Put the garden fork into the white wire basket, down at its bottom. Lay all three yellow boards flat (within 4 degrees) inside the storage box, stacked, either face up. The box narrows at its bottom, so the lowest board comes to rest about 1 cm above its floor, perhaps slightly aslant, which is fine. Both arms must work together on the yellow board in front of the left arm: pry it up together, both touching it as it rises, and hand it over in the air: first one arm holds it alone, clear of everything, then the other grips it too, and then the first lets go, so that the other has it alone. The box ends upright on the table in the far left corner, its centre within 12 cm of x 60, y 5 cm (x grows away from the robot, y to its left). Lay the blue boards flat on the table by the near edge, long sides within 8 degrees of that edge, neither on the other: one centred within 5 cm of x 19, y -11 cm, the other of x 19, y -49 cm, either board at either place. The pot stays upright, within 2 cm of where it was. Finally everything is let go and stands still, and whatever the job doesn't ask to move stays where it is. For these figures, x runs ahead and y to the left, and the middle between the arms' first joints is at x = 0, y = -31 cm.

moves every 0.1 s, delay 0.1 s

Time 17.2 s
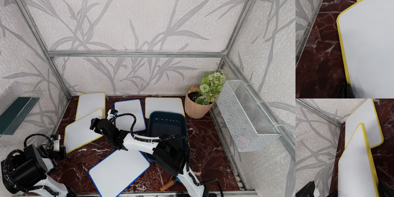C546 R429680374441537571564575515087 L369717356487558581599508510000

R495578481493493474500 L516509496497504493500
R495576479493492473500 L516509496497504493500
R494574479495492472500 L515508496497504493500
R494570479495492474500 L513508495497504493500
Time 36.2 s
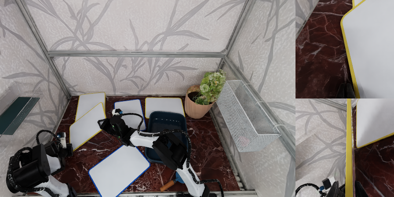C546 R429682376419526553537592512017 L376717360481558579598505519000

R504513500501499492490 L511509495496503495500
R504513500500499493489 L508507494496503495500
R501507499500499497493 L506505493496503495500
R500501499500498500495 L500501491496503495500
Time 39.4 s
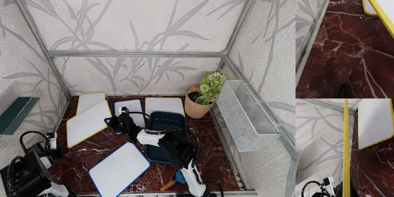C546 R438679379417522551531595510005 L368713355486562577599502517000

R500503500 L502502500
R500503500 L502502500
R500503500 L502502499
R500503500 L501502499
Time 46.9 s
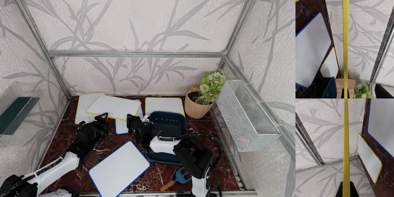C546 R472674385459518589493597477005 L443672377522526594507403525075

L503499516
L501497514503499499488
L499498512503498500488
L498500512502498500493
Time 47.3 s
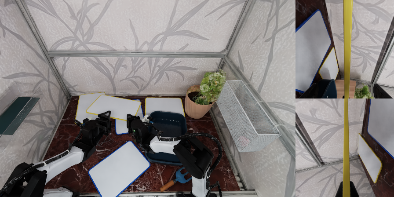C546 R472674385459518589493597477005 L445673381523525594506403524064

L498501511
L497500508
L497501507501499500481
L496502507501499500481
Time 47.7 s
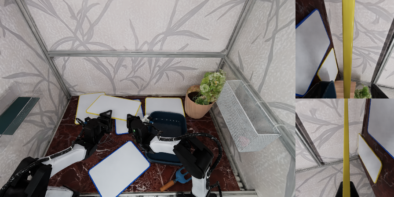C546 R472674385459518589493597477005 L446673383523524594506403524056

L496503509501499500490
L496502507501499501484
L496500505501499501484
L495499503501499500491
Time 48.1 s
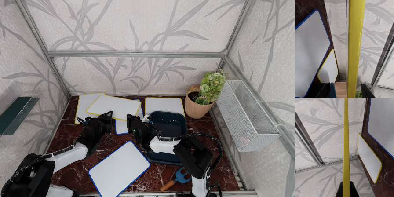C546 R472674385459518589493597477005 L446674385523524594506403524030

L495499502
L495501502
L495501502
L496501501500499501484
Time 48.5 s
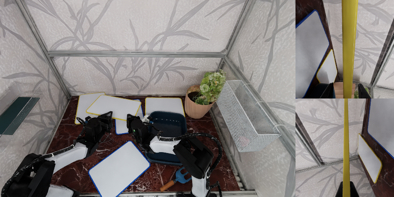C546 R472674385459518589493597477005 L445674386522523595505403523030

L498502500500500501484
L499502500500500501491
hold
L500502500
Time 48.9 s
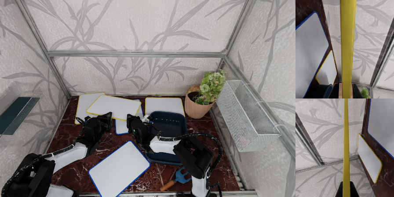C546 R472674385459518589493597477005 L445674386522523595505403523015

L500502499
L500501499499500501485
L500501499499500500485
L500501499499500500495
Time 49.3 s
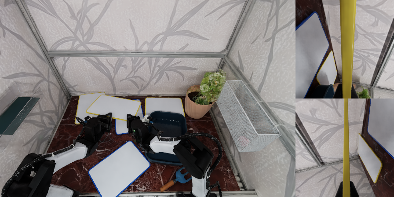C546 R472674385459518589493597477005 L445674386521523595506403523006

L500501499499500500495
L500501499499500500495
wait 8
R500500500500500500517
R500500500500500500517
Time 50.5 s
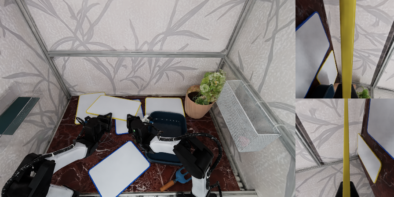C546 R472674385458519589494597477006 L445674386521524595505403524006

R500500500500500500514
L500495501
L500495501
L500494501
R500501500500500499522 L500495501
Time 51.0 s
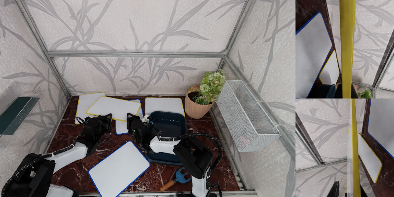C546 R472674385458518589493597477021 L444676385521526594506404526006

R501501500500500500522 L500495501
R501502500500500499512 L500494501503500499495
R501504499 L500493501503500499495
R501505499 L500493501503500499495
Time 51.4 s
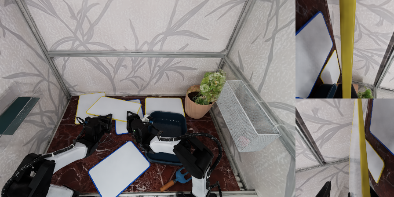C546 R472673385458516589492597478043 L445676385522527594507404526006

R501505499 L500493501503500499495
R507503486 L500494501503500499495
R513500472 L500495501
R516498472 L500497501
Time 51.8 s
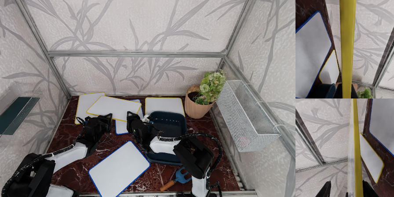C546 R474675383459518589494597477043 L445675386522525594506403524006

R516489467
R517488466
R517495469 L499502500
R521496471499501498500 L499502499
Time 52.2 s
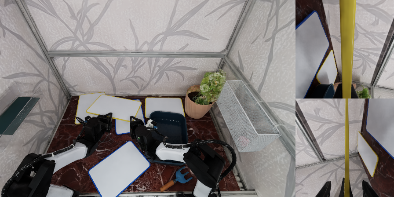C546 R478671372457517589493597479043 L445674386522523595506403523006

R526498472498500495500 L499502499
R535502473497497487500 L500502500
R538502477497493481500
R539506483497490475500
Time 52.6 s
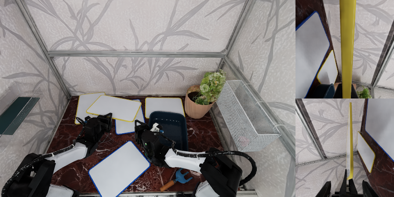C546 R487666364456518588499598479043 L445674386522524595506403523006

R541514487496488471500
R542521487494486468500 L505499499499503500495
R541524484493484467500 L509498498499505500495
R540525482492483467500 L522496496499513501495
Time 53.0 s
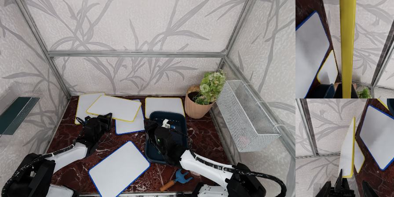C546 R501663363455527585522596481043 L445674386523524594506403523006

R538524481492483467500 L534493493499520502495
R537522481492483468500 L545491492499526502495
R537516481493482469500 L551488491499529502495
R538511482494482471500 L554490491500530502495
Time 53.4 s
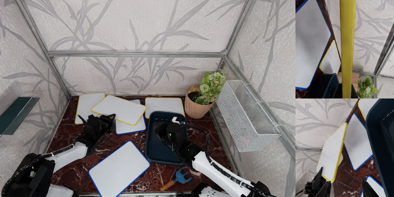C546 R515667361456544578551584481043 L453673384540525588512403522006

R538509481494482471500 L556497489499531503495
R537511482494481471500 L556505488497531504495
R536513483494481472500 L555507487496531504495
R536515485494481472500 L555505487497531504495
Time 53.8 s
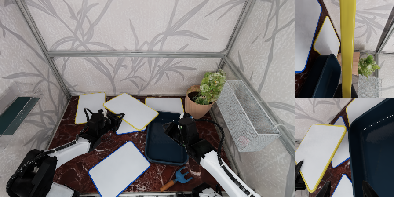C546 R529668359461557572574566487043 L468672383562527574520404518006

R535516487494481473500 L555503486497532503495
R534516490494481473500 L554504485497532503495
R534518492494481473500 L553505483497532503495
R534518493494482473500 L553507482497532503495
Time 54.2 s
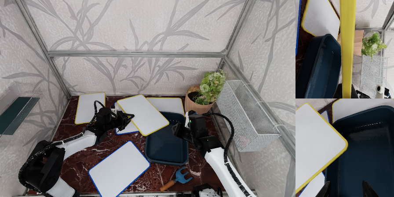C546 R542672359470569565590544495043 L483672381579529554527404512006

R534517494494482474500 L552509481496532503495
R535515495495482474500 L551510480496532503495
R536514496495483474500 L549512479495532504495
R537514496495483474500 L548514478495532504495
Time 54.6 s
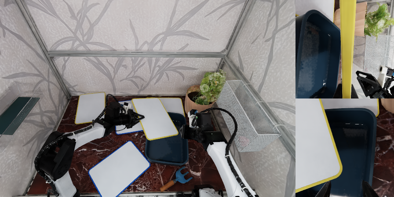C546 R553677359480578559598519508043 L498673380590531529531405504006

R538513497496484474500 L547516477495532504495
R540513498496484474500 L543519476494532504495
R540512498496484473500 L540521475493531505495
R538511499495485475500 L526519477493523504495
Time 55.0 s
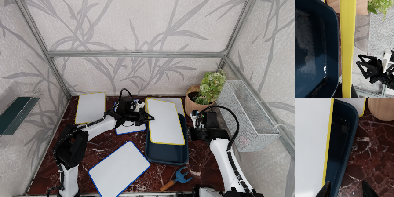C546 R566681359493583556598495521043 L512675379594534504534406493006

R533510499496487477500 L513515478493515503495
R528508500497489481500 L503512480492509502495
R519504501498492487500 L502509485493507502495
R516506501498494490500 L503508487493506501495
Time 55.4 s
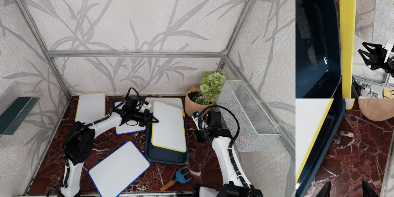C546 R575683359504584554592476532043 L515677376593536495535407491006

R514507500497495491500 L503507488493505501495
R514507500498496492500 L503506491494504501495
R512508499497496493500 L502504495496503501495
R511509498497497494500 L502502496
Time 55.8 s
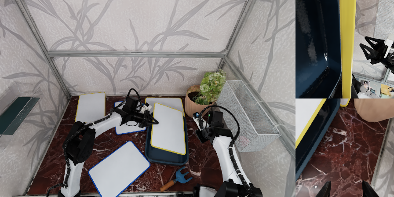C546 R579683360508584554587468536043 L515678374593536490536407495006

R510510498497497495500 L502500497
R511511497497498495500 L501500498
R509511497497498496500
R506510497497499497500
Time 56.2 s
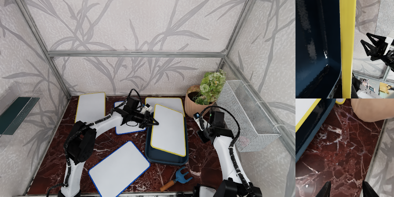C546 R582683361512583554584463539043 L516679373593536489536407495006

R503509497497500499500
R501509496497500500500
R500509496497501501500
R500509496497501501500
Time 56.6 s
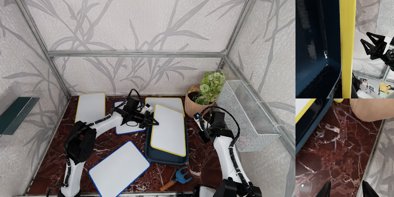C546 R582684361513583554583461540043 L516679373593536489536407495006

R500508496497501501500
R500505497
R500502498
hold
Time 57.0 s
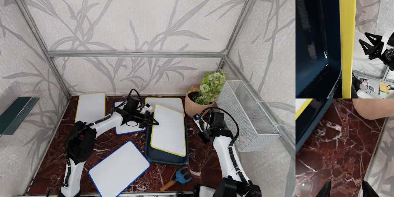C546 R582685360513584553583462541043 L516679373593536489536407495006

hold
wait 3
L501512500501500502495
L503525499501500505495
L503535499501500506495
